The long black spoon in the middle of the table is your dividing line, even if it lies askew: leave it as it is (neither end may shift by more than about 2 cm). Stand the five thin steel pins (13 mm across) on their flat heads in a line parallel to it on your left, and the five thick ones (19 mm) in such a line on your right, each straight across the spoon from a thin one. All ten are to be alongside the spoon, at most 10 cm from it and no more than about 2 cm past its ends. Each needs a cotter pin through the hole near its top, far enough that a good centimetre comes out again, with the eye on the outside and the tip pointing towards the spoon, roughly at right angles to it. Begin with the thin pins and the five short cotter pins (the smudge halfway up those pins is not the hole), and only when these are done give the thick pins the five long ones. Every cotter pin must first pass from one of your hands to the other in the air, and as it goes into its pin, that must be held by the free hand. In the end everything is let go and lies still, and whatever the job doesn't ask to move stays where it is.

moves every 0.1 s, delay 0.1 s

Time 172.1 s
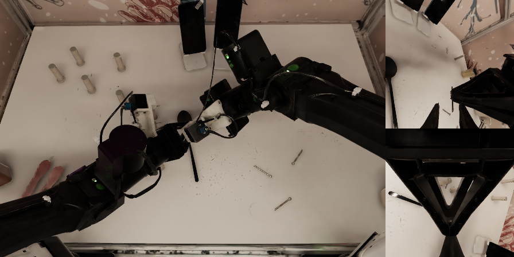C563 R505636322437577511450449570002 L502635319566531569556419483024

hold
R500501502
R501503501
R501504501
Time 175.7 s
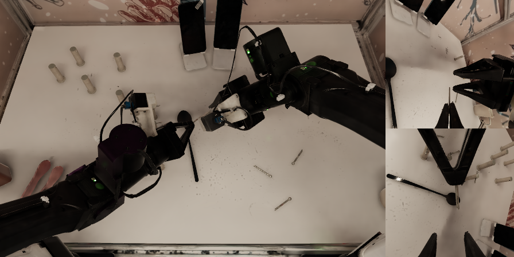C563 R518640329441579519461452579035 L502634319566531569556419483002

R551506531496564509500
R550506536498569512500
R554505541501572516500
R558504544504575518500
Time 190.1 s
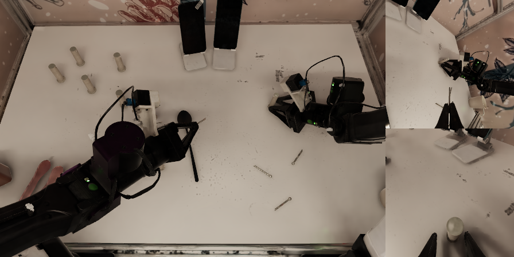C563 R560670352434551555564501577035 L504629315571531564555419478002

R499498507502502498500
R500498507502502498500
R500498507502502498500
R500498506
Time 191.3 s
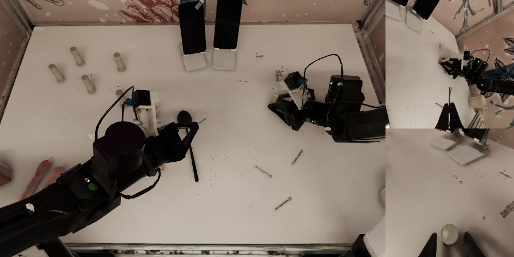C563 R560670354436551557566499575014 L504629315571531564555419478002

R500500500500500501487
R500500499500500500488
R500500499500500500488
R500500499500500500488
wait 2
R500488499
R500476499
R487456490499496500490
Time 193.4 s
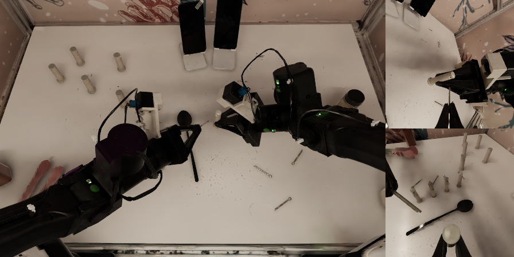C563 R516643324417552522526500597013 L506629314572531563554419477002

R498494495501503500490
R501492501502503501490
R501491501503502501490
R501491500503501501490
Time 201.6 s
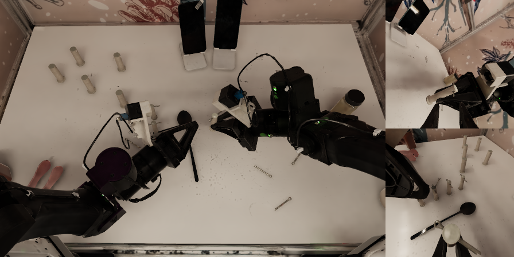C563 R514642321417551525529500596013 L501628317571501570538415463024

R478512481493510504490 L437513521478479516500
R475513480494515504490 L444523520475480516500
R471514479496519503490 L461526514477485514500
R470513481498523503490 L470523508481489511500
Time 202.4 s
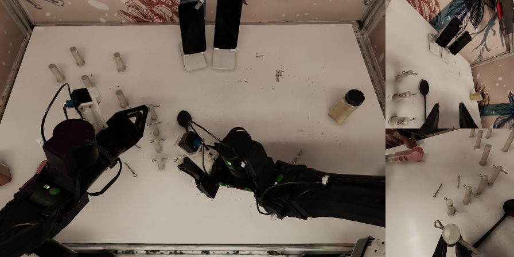C563 R494653301423553535545507589013 L476630325546531583559419497024

R482509496503527506490 L499490503
R484507499503526506490 L500487504502498498500
R487504504504523506490 L499488504502498498500
R487500506505520506490 L499492503
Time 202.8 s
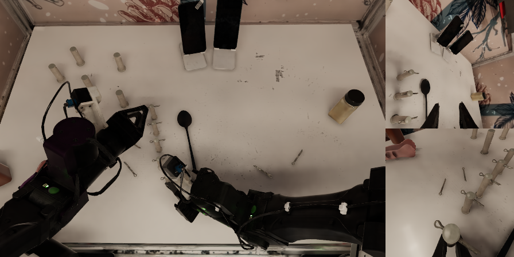C563 R487662294431554548560505580013 L475629325546531583559420498024

R491500508505517504490 L499497501
R495502508504514502490
R498503509504511501490
R499505508503509501490
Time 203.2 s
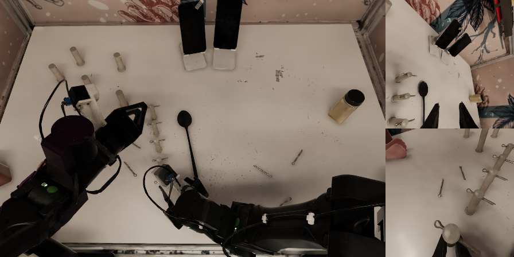C563 R484665293437553557568502573013 L475628325545530584559419498024

R500506507503507500490
R499504506503506501490
R498502506503505502490
R497500506502504503490
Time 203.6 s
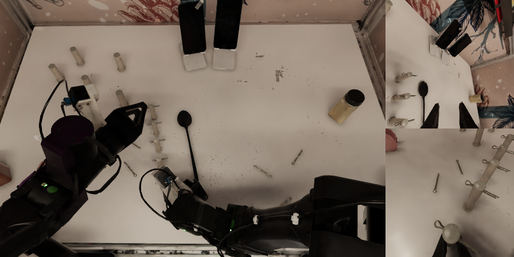C563 R485669294441555559570499571013 L475628325545530584558419498024

R497500505502504503490
R498500505502504503490
R499501504502504503490
R501502504502504502490
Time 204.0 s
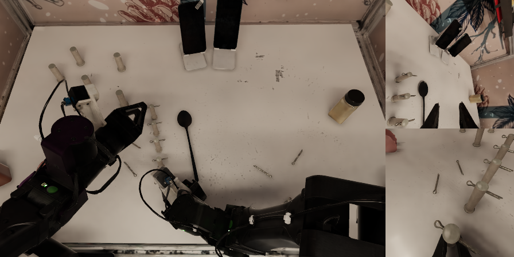C563 R483670294440553560570500571013 L475628325545530584558419498024

R502501504501504501490
R502501503501503500490
R503502503501503500490
R503501503501503500490
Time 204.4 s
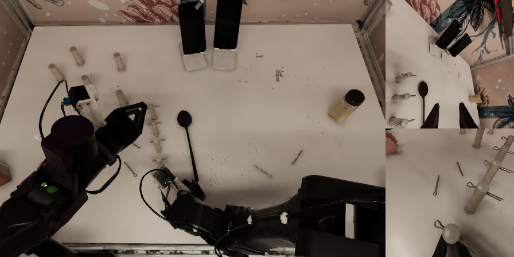C563 R483670294439552560571500571013 L475628325545530584558419498024

R503502502501503500490
R502501502
R502501501
hold
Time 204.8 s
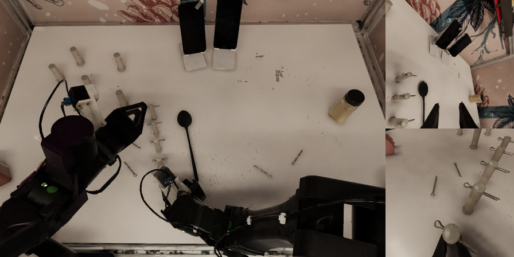C563 R484670295441551562572499569013 L475628325545530584558419498024

hold
hold
hold
R500501499499500500515 L503504499495501503500
R500501499499500500515 L505508498489501505500
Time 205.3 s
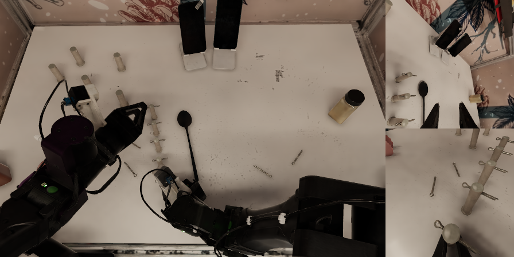C563 R484670295441551563573500569014 L475628325545531584559419499024

R500501499500500499513 L509515496477502510500
L513525493466503515500
R507501497499501498500 L514538488456503520500
R513500495499502496500 L511550481450502524500
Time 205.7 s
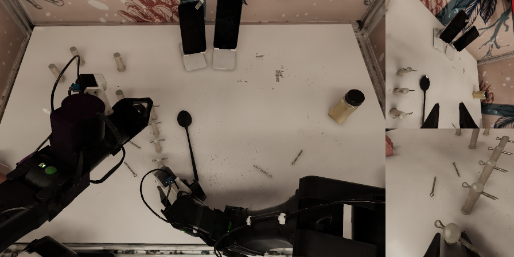C563 R484670295441551563573500569026 L479627327544548576565424510024

R519496487497502497500 L506554476451501525500
R522490481495502499500 L501551472454500524500
R530477482492502500500 L495541471463500520500
R537470486490504500500 L493531473471499516500
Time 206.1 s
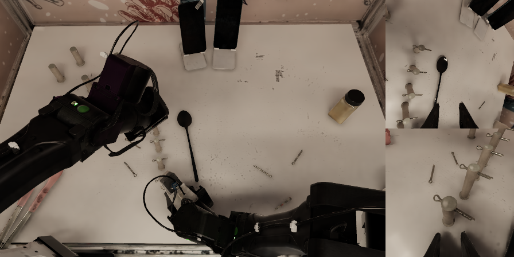C563 R489670290444556561573499568026 L485636327532582549579449535024

R556475505485511496500 L492522476480499511500
R571485520481518492500 L493516481487500507500
R586502529473525488500 L494512486491500505500
R595513527467528485500 L496509490493500504500
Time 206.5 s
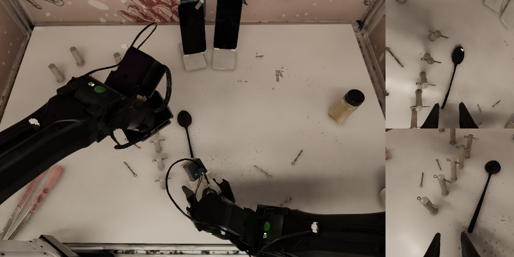C563 R503658294450561562581508558026 L484641323524591535583462542024

R596518518462531486500 L497508492494500503500
R591514513460534490500 L498507493495500502500
R587508510460538494500 L499507494496500502500
R587506508460542497500 L500505495497500501500
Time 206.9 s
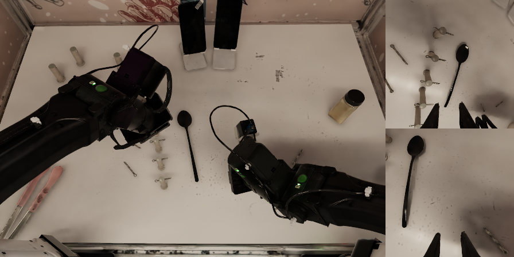C563 R532660306480583552598511519026 L483642321522592532583465543024

R586504506460545500500 L500503497
R584505504459547502500
R573509499462544504500
R561511495466540505500
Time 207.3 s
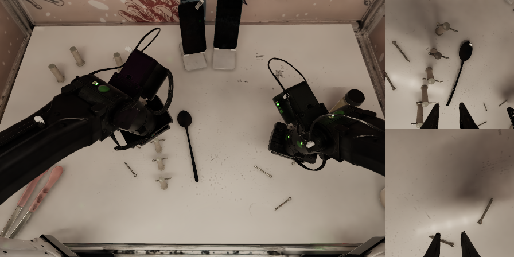C563 R561661316501597525592509463026 L483643320521593530584467544024

R534516487476525505500
R512519483484512504500
R498512483491504504500
R497506486494501503500
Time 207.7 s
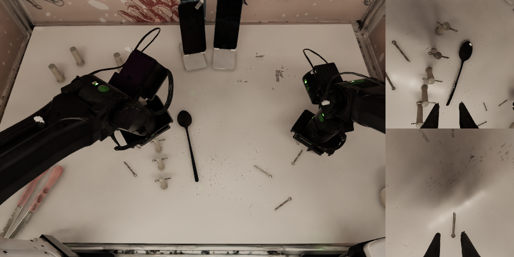C563 R573666318503600505578501437026 L483643320521593530584467544024

R498503488495501503500
R498502489496500502500
R499502489496500502500
R499502489496500502500
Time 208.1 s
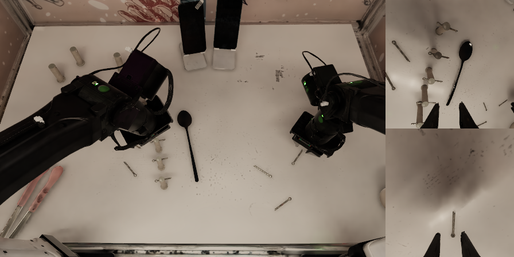C563 R573667317502600503577501437026 L483643320521593530584467544024

R499501490496500502500
R500500493
R500499496
R501499497
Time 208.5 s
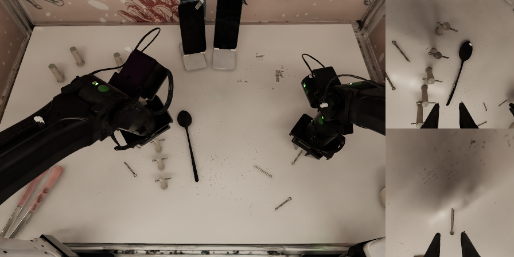C563 R572667315500600501577501437026 L483643320521593530584467544024

hold
hold
hold
hold
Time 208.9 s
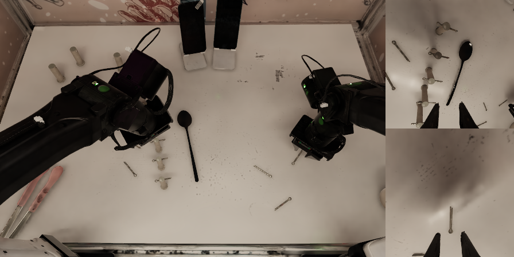C563 R572667314499600500577500437026 L483643320521593530584467544024

hold
R500507501
R500516501
R500519501
R500519504
R499516507
R499515508
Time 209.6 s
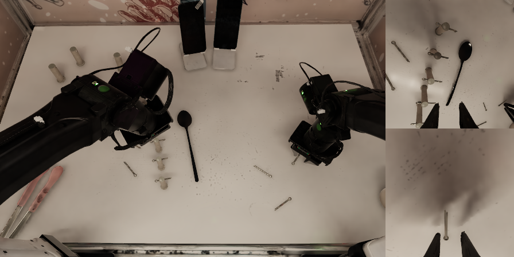C563 R573672312500600498578499437026 L483643320521593530584467544024

R499511507
R499508505
R499505505
R500504504
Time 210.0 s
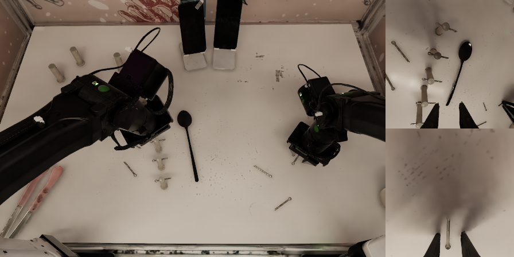C563 R572674313500600499578500437026 L483643320521593530584467544024

R500504503
R500504503
R500504502
R500503502
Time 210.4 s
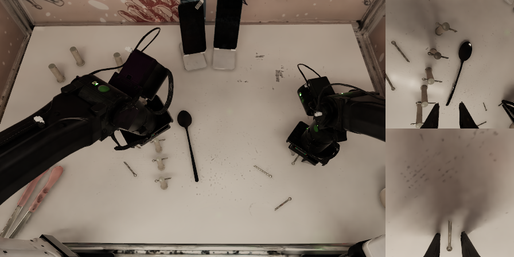C563 R572674314499600500578500437026 L483643320521593530584467544024

hold
hold
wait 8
R500502501500501500473
R500502501500501500473
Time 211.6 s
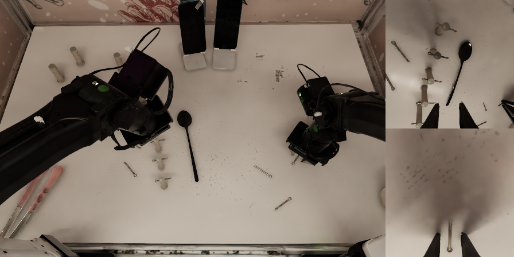C563 R572674314500600500578500437018 L483643320521593530584467544024

R500502501501500500490
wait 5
R500490499
R500478498
R479472488500491500498
R458466480501481500498
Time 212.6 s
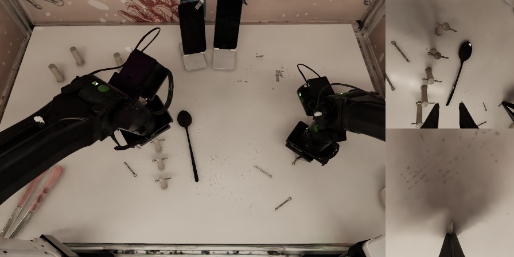C563 R572674313500600499578500437003 L483643320521593530584467544024

R435470472502470500498
R425477466502465500498
R426484464501466500498
R429486466501468500498
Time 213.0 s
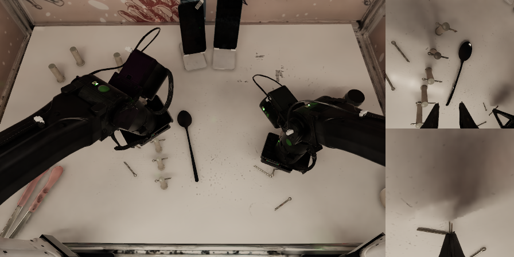C563 R551669304499600499594500466003 L483643320521593530584467544024

R440490474501474500498
R450495479500479500498
R472505487500488499498
R485512494501494500498
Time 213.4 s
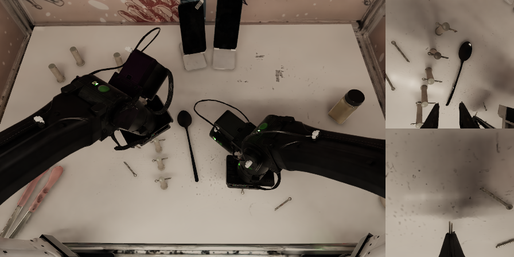C563 R531670294500600499600500497003 L483643320521593530584467544024

R494511500
R496509501
R497506501
R496504502
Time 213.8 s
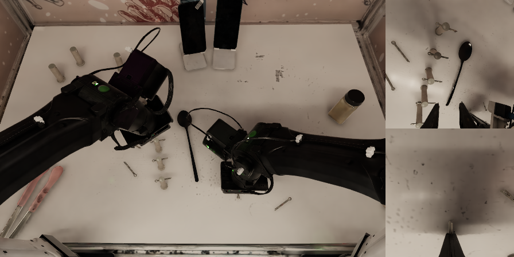C563 R530674293500600499600500498003 L483643320521593530584467544024

R497502501
R498501500
R498501500
R498501500
R498501500
R498501500
R498501500
R498501500
R498501500
R498501500
R498501501
R498501500
R498501500
R498501500501499500523 L500500500500500500490
R498501500501499500523 L500500500500500500490
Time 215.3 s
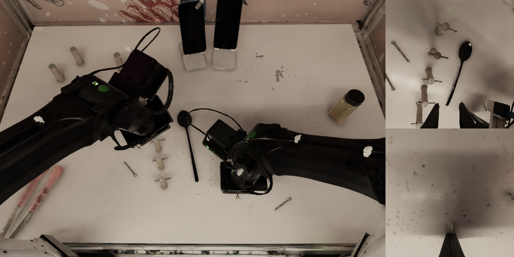C563 R530674294500600499600500498005 L483643320521593530584467544023

R499501500501499499517 L500500500500500500494
R505502499
R505502499
R505502499
R505501499
R505502499
R505494499
R506487499
R508469501501502499500
R509451504503503501500
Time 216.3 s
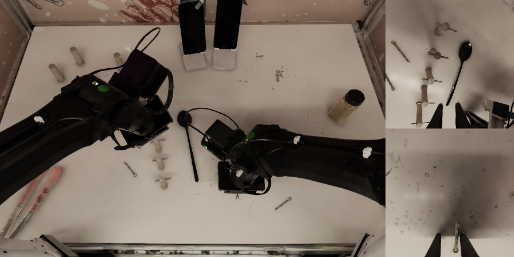C563 R529674293498600499600502499025 L483643320521593530584467544015

R521438522513512512500 L510504495498503501500
R533433537523521522500 L519507489496507503500
R548438546530528527500 L540515478493514506500
R549447548534530528500 L555522469490519509500
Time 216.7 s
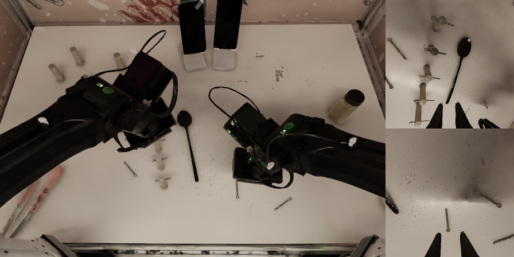C563 R536659299486598513598516487025 L487644318522594528586468540015

R542449553538529527500 L565527463488522512500
R540446557541529527500 L566528460488522514500
R539441560545527525500 L564528460488521515500
R541436562548527524500 L562528458489520517500
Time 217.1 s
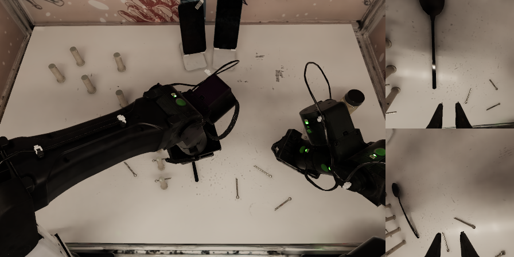C563 R554649312474582551582546467025 L510651307518598512596480519015

R537436557547523521500 L551530462490516516500
R534435553545520518500 L540533466492513516500
R524438543539514513500 L515533478494507513500
R517442534533510510500 L499531488495503510500
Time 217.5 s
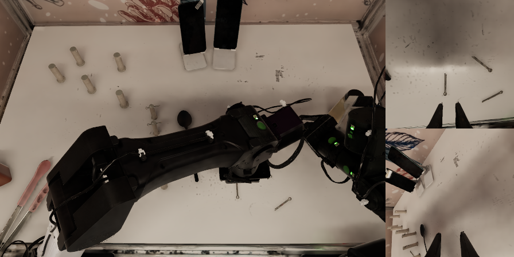C563 R567641325480554581564570469025 L532660295509600503600491500015

R509452523525506507500 L489521496497500508500
R505462514518503505500 L490514499498499506500
R503470508513502503500 L490513498498499506500
R502475506510502502500 L490513499498499506500
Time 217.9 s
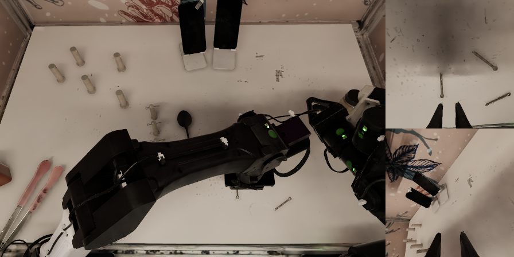C563 R569634332482538591559578479025 L533663294506600501600494498015

R502479504508501502500 L490513499498499506500
R502481503507501502500 L490512499498499506500
R502483502506501502500 L491511499498499505500
R501486502504501501500 L492507499499499504500
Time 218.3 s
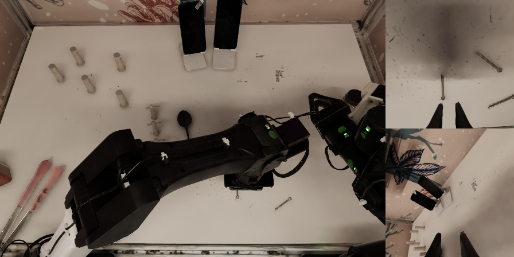C563 R570631332482534592558579482025 L532665293504600500600496498015

R501491501 L494502500
R501495501 L497500500
R500496501
R500496501
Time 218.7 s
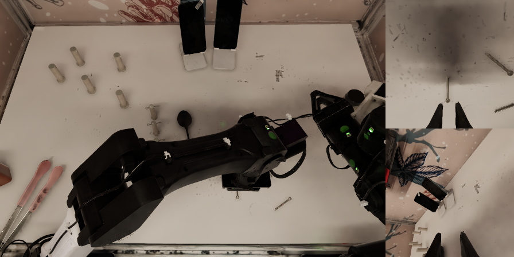C563 R570629333482531593558580484025 L531667293501600500600499499015

R500497501
R500497501
hold
hold
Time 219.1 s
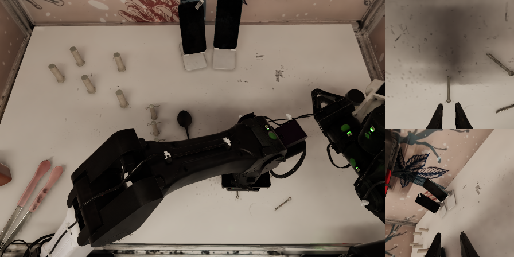C563 R570628333483530594557580485025 L530667293501600500600499499015

R500502500
R500503499
R499502500
hold
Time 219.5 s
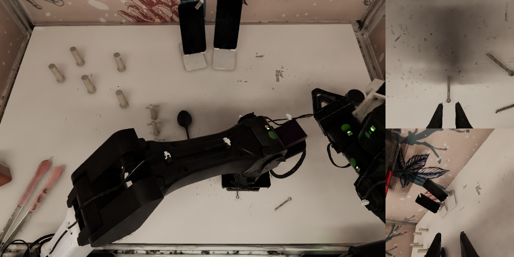C563 R570628333483531594557580484025 L530667293501600500600499499015

hold
hold
L500508501500501500509
L500517502500501500509
L500521502500501500505
